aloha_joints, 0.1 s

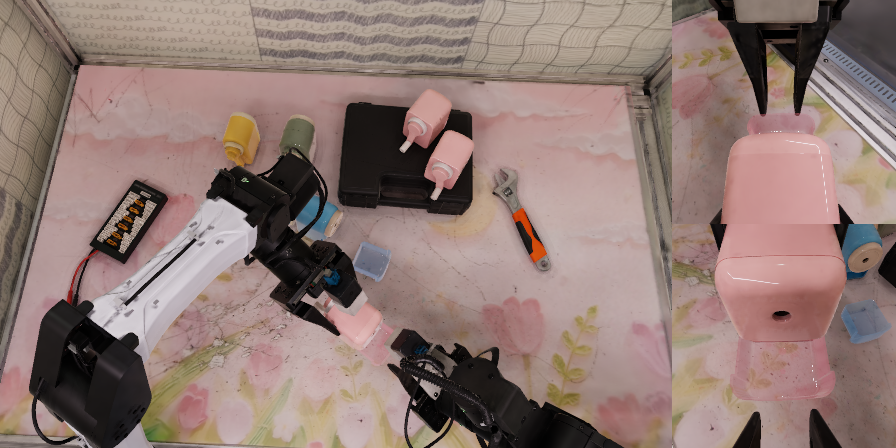R joints 56 50 30 -19 1 0, 166 -68 145, 45 62 -64, 81 -58 1, 29. L joints -31 109 90 -76 53 98, 225 16 180, -47 -67 -58, -81 58 -1, 54. Camera 77 22 911, 35 1 -94, 5 -100 0
[-0.543, 1.906, 1.572, -1.330, 0.929, 1.706, 0.58, 0.974, 0.876, 0.527, -0.338, 0.025, -0.001, 0.31]

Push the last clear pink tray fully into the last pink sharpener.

[-0.543, 1.906, 1.572, -1.330, 0.929, 1.706, 0.14, 0.974, 0.876, 0.518, -0.320, 0.024, 0.001, 0.29]
